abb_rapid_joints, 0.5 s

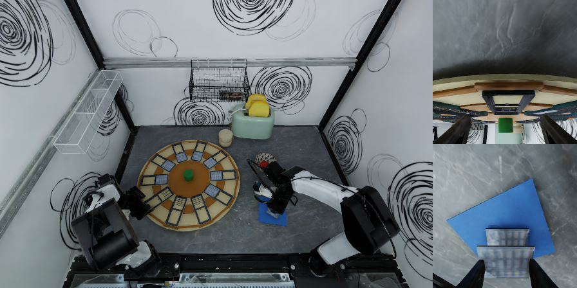R joints 29 89 52 -53 -1 -28, 219 -187 53, 0 0 -100, 83 -56 0, 51. L joints 33 83 42 -47 29 -97, 231 367 62, 32 -37 -87, 75 66 0, 74. Camera -123 66 885, 64 0 -77, 0 -100 0
T_ROB_R: MoveAbsJ [29.0,89.2,51.8,-52.9,-0.9,-28.0], vmax, fine, tool0;
T_ROB_R: g_MoveTo 50.6;
T_ROB_L: MoveAbsJ [33.0,82.7,42.2,-46.5,28.6,-96.7], vmax, fine, tool0;
T_ROB_L: g_MoveTo 74.0;

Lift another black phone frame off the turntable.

T_ROB_R: g_MoveTo 46.0;
T_ROB_L: MoveAbsJ [33.0,86.7,40.8,-42.0,28.1,-96.1], vmax, fine, tool0;
T_ROB_L: g_MoveTo 74.6;
